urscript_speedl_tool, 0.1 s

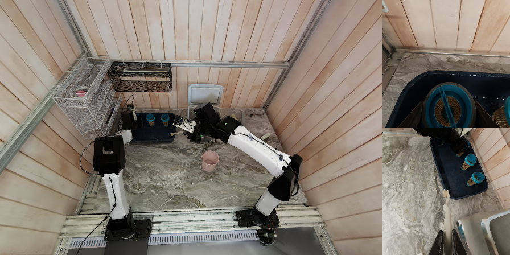R -9 593 437, -61 69 39, 27 -28 92, 9. L -341 782 683, -11 46 88, 99 -2 13, 56. Camera 865, 2 79 62, 100 -3 0

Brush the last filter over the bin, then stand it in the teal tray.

speedl(in_tool([0.000, 0.000, 0.000, 0.00, 0.00, 0.00]), a=5) # right
rq_move(255) # right
speedl(in_tool([0.000, 0.000, 0.000, 0.00, 0.00, 0.00]), a=5) # left
rq_move(212) # left
